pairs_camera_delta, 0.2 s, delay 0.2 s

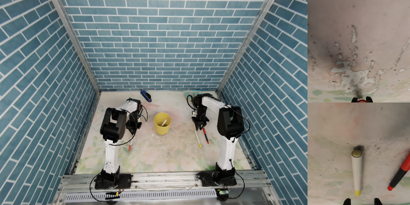R 321 188 904, 3 89 46, 99 -8 8, 23. L -142 222 898, -6 89 46, 97 16 -18, 10. Camera 876, 1 -64 -77

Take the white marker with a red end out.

R: grip=+1 | L: position x=-8 y=+12 z=+19 rotation rx=+0.0 ry=-1.2 rz=+3.2 grip=+15
